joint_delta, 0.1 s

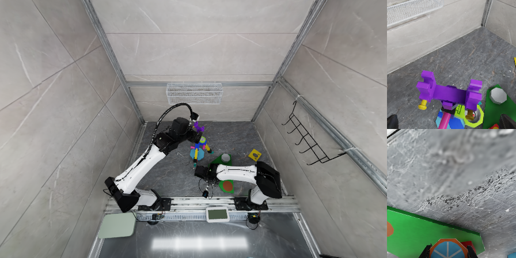R joints 68 97 59 -55 14 -84, 140 -67 59, 21 -13 -97, 47 88 -2, 34. L joints -41 79 89 -40 -5 0, 322 50 380, 71 -50 -49, -59 -81 -3, 95. Camera -122 65 910, 65 -1 -76, -1 -100 0

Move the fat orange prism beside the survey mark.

R535549572513503398466 L500500500500500500501
